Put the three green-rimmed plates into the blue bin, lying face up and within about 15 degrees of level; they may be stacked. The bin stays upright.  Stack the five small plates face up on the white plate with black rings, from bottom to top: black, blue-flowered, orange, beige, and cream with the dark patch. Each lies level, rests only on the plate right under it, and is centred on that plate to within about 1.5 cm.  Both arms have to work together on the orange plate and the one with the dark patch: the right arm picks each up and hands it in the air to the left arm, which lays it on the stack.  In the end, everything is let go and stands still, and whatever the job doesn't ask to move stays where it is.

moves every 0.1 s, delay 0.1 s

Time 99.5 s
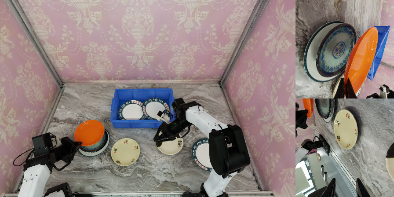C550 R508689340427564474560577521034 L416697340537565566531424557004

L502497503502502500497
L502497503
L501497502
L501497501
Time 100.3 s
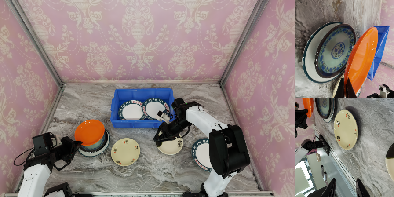C550 R507689340427564474560577521034 L416697340538565566532424556004

L501498501
L500498501
L500498501
L500498501
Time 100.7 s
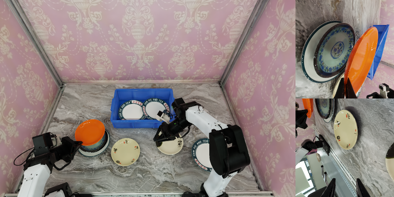C550 R507689340427564474560577521034 L416697340539564566532424556004

L500498501
L499498501
L499498501
L500498501
L500498501
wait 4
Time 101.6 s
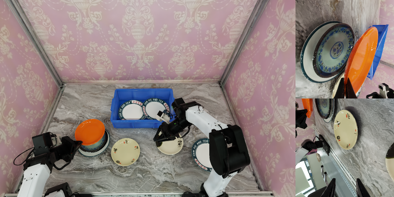C550 R507689340427564474560577521034 L416696340538564566532423555004

hold
L499511500
L499522500500501501497
L499532499
L501540496499502501497
L501534496
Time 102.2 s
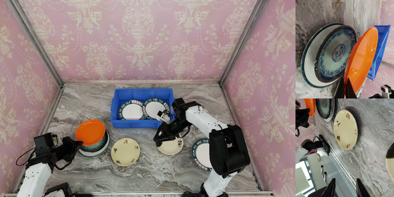C550 R507689340427564474560577521034 L416703341539565565533424556004

L500526498
L500517499502501502497
L500513498
L501510497
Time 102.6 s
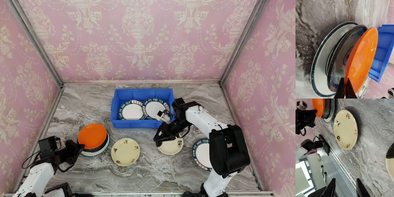C550 R507689340427564474560577521034 L416708341539565566534424555004

L501511495
L503510494498501500514
L503509494498500500511
L502506491497500499517
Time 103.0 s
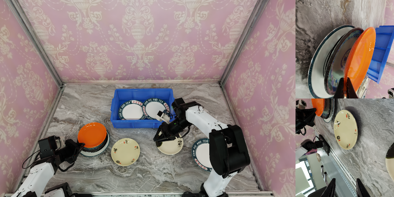C550 R507689340427564474560577521034 L415707342538563567535423553016

L501503489497500499508
L497500482497500499510
L493498476496500500506
R514503505500502499490 L502496474493500504500
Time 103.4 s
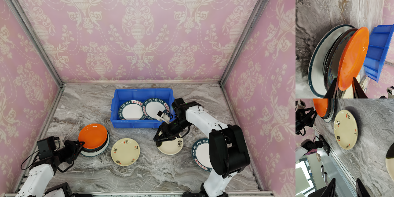C550 R508689340427564474560577521032 L413704340537562569535422552028

R527506510501505499490 L515496473490501508500
R539508514501507498494 L530500470487502508500
R543511513501506497500 L531505468484498508500
R541512511501504496500 L526509469483495507500
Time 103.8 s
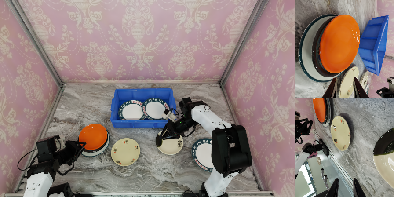C550 R517690345425564482561577517025 L424697335540564566546424546028

R540514509500502495500 L522510471485494503500
R541517509499501495500 L519509475488493500500
R542518511498500495500 L520507477491494498500
R542516513499499495500 L524506479493495497500
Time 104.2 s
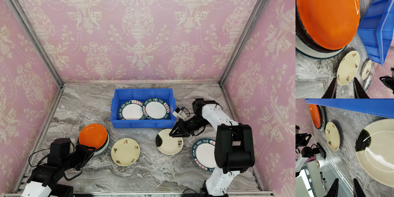C550 R530693349425565487564576513025 L437696327545568558548427549028

R540514512499499495500 L522506482495494497500
R535512508499498495500 L517507487496493498500
R529511504498497496500 L510507494498491499500
R524510502497497496500 L506508499499490500500
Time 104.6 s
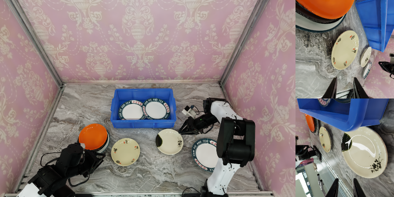C550 R542695354427567491566574513025 L449695320553567552547426548028

R520510501497497497500 L503510502500489501500
R518509500496497497500 L502512502500490502500
R515508500496497497500 L499514503499491503500
R513508499496497498500 L497515504499491504500
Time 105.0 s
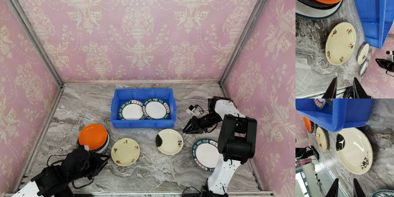C550 R546696356427568491567573513025 L454694318554566553544425549028

R512508498496498498500 L496516503499492505500
R512508498496498498500 L497515502500493505500
R513507499496498498500 L497514502500493504500
R511507499496498498500 L495513503501493504500
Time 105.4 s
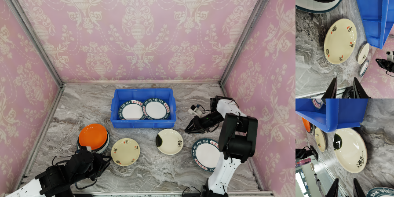C550 R548697357427568491567573513025 L456695318553566553544425550028

R508506498496498498500 L492513504501493504500
R505506496495498498500 L490513505501494505500
R504506496495498498500 L489514505500494505500
R504506496495498498500 L489515504500495505500
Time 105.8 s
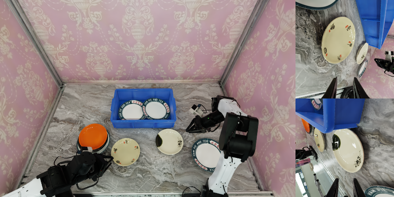C550 R549697357428569491568573513025 L457694318553565554542424550028

R504506496495498498500 L489515504500495506500
R503505496496498499500 L490514503500496505500
R502503497497498499500 L492510502500497504500
R501501498 L495506501
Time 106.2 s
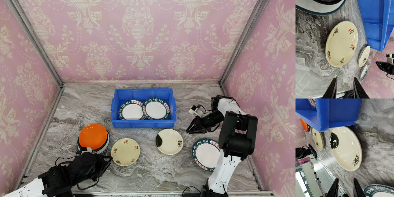C550 R550699356429569488568572512025 L455697318549567555544426551028

L497502500
hold
hold
hold
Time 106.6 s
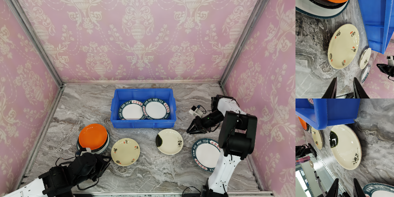C550 R550699356429569487568572512025 L454698319548567556543426551028

hold
L506513503502498497500
L512526507505495494500
L513533507504494494500
L514527507503494494500
L517511512503493492500
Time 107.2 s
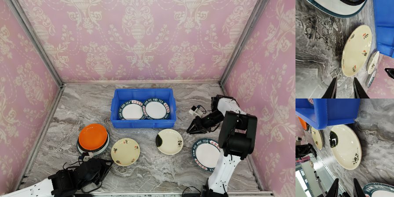C550 R550699356429569487568572512025 L454712318544570557544428554028

L519505514503494491500
L518501516503496493500
L517500515503498494500
L517497517503500495500
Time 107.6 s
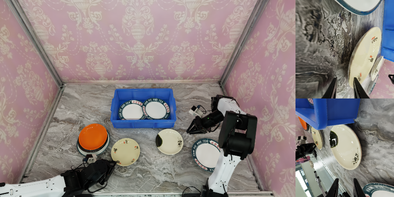C550 R550699356429569487568572512025 L457717321542569558541428556028

L516496519503500496500
L516495517502501497500
L514496512
L510497507500503500500
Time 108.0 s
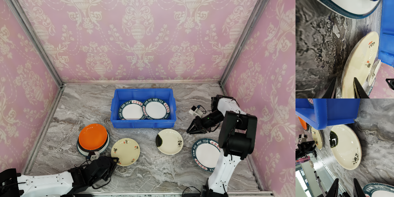C550 R550699356429569487568572512025 L460718326541567561538426556028

L506499502499503501500
L503501498498503502472
L502501496498503502472
L503498497499502501489
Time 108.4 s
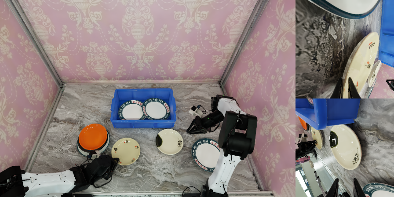C550 R550699356429569487568572512025 L460718326541568561539427556004

L503496498
L504488499
L504480500
L506468501
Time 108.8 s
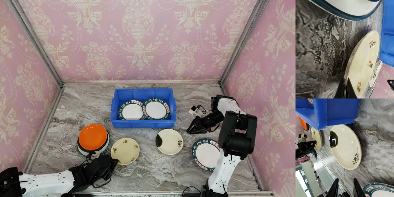C550 R550699356429569487568572512025 L458717325540570560540428557004

L508458502
L493451504502502497497
L476451503502501498497
L459456503502501499497
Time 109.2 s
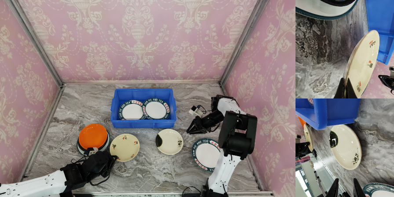C550 R550699356429569487568572512025 L456703327542565563535424555004

L454461501500503502497
L459468500498505503497
L466473497497508503497
L476474495498511502497
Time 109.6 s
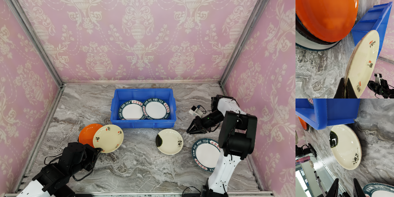C550 R550699356429569487568572512025 L436693331534566567530425559004

L478474498500512501497
L479472502502512500497
L480473505503512499497
L484484509503512499497
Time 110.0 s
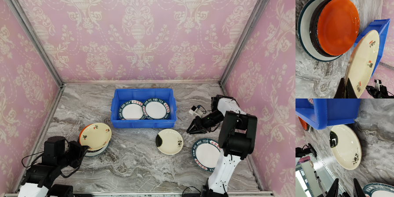C550 R550699356429569487568572512025 L424690332531569566529428563004

L489492512503513499497
L492496514505512499497
L495494515506511499497
L498492516509510499497
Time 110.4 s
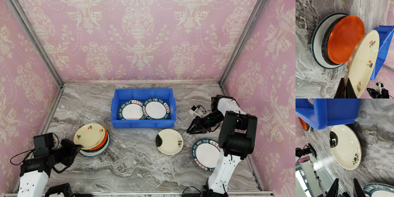C550 R550699356429569487568572512025 L417694334533573560531431566004

L501492517510508500497
L503493516509507499497
L503495514508506499497
L504498512506505498497
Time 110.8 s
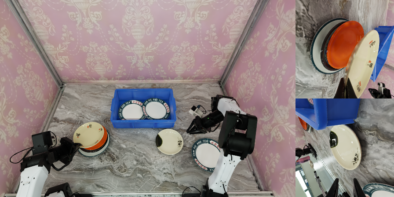C550 R550699356429569487568572512025 L416695337534572561533430563004

L503498511506504498497
L502498511506504498497
L502498512506504498497
L503495510506504498497
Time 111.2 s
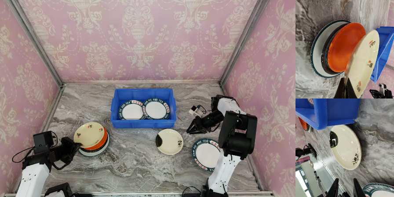C550 R550699356429569487568572512025 L415698338533572561533430564004

L504493509506504498497
L505490507506504498497
L505490507506504498497
L505491506506504498497
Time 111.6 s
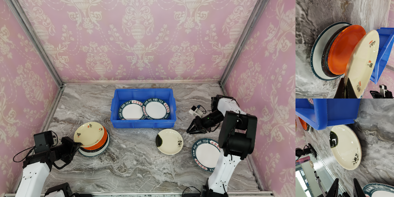C550 R550699356429569487568572512025 L415698339533572561533430563004

L505491506506504498497
L505492505505504498497
L504494503503503499497
L502496502
